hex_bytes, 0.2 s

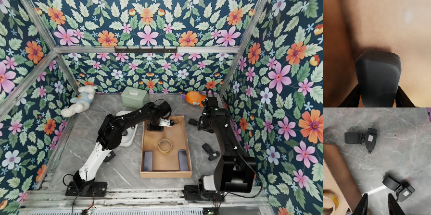R 257 718 447, 12 94 31, 92 1 -38, 30. L -31 839 530, -2 97 23, -1 23 -97, 51. Camera 882, 1 77 64, 100 -1 0

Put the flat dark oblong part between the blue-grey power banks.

800800800800800800ACC7FE7E17CE8098097FEE33
